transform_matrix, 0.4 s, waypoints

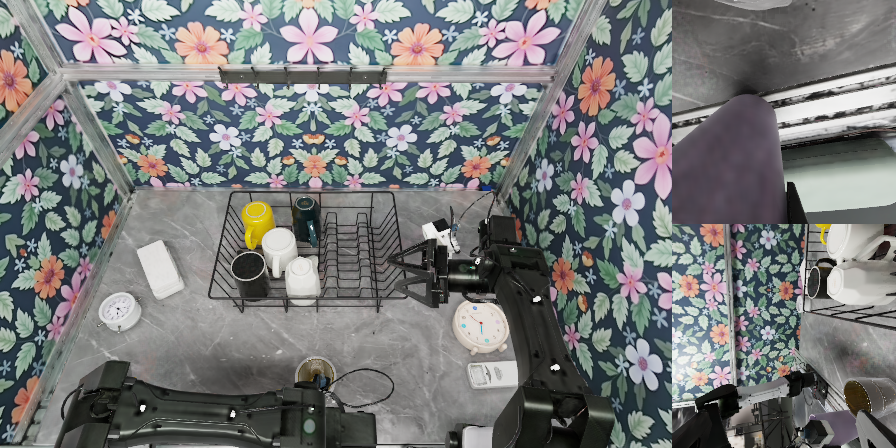R 270 -178 283, 20 95 -24, 4 -25 -97, 94. L 8 -6 110, 1 6 -100, -26 -97 -6, 5. Camera -115 -57 900, 63 -1 -78, -1 -100 1
right matrix: 0.980 0.036 0.196 0.270 -0.181 -0.253 0.950 -0.178 0.083 -0.967 -0.241 0.283; gripper: 0.094
left matrix: 0.967 -0.255 0.006 0.008 -0.255 -0.965 0.060 -0.006 -0.010 -0.060 -0.998 0.110; gripper: 0.005

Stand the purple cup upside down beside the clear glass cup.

right matrix: 0.983 0.035 0.179 0.275 -0.164 -0.256 0.953 -0.107 0.080 -0.966 -0.246 0.281; gripper: 0.095
left matrix: 0.962 -0.260 0.084 0.013 -0.226 -0.929 -0.293 -0.014 0.154 0.263 -0.952 0.230; gripper: 0.000
